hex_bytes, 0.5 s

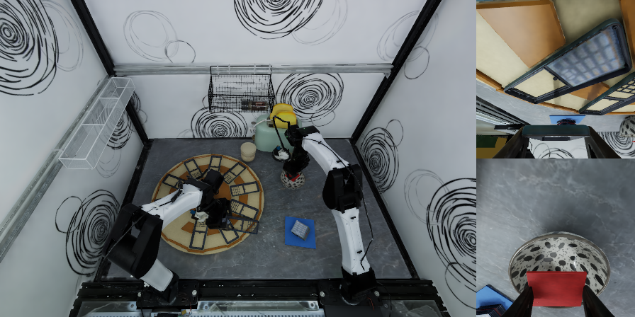R 244 802 576, 0 100 -1, 72 1 70, 51. L -42 800 351, 46 89 -8, 15 1 99, 54. Camera 885, 0 77 64, 100 0 0

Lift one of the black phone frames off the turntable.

7FF7FE7FD8037FA80F8568008008008008008008CA
